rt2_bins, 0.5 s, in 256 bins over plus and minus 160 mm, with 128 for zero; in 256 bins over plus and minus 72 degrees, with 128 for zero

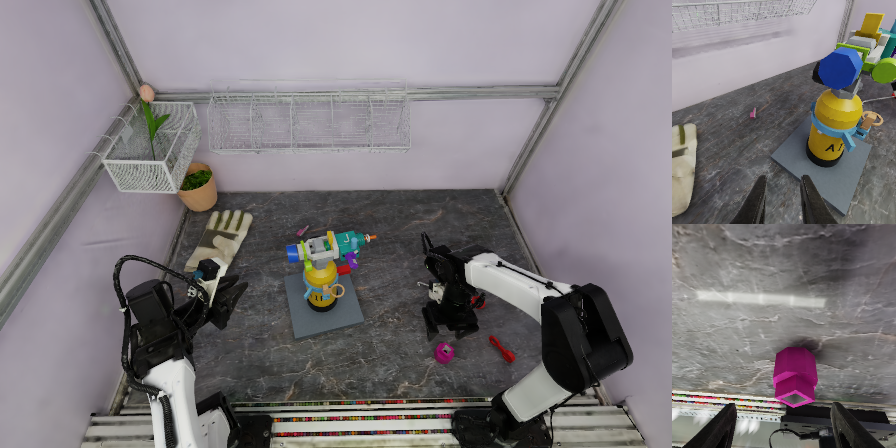R 190 -206 73, -29 4 -96, 5 -100 -6, 70. L 256 272 229, 76 -58 -29, -61 -79 -1, 23. Camera -110 67 878, 63 -2 -77, -2 -100 0

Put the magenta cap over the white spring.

0 127 129 127 128 128 128 61 128 128 128 128 128 128 193
